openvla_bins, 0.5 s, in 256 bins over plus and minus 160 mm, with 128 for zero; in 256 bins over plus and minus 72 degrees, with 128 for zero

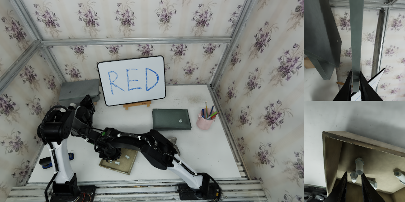R -221 312 842, -13 66 74, 99 8 10, 27. L -402 -25 976, -20 -79 58, 2 -60 -80, 13. Camera 863, 0 -65 -76

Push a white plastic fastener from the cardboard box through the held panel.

129 126 125 128 128 127 0 128 127 127 129 128 128 0
